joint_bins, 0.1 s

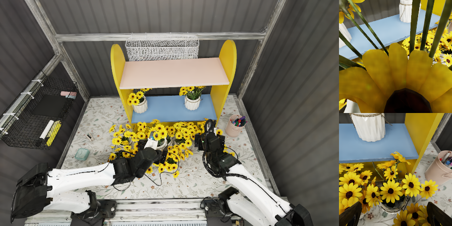R joints 26 51 30 -12 30 16, 294 -245 177, 86 -11 -50, -10 -99 4, 92. L joints -67 79 44 1 -39 -18, 244 5 193, 84 -35 -42, -41 -91 -7, 88. Camera -123 -58 879, 63 0 -78, -1 -100 -2

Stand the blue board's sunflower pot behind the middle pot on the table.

123 152 135 148 121 123 255 108 123 122 119 118 115 201
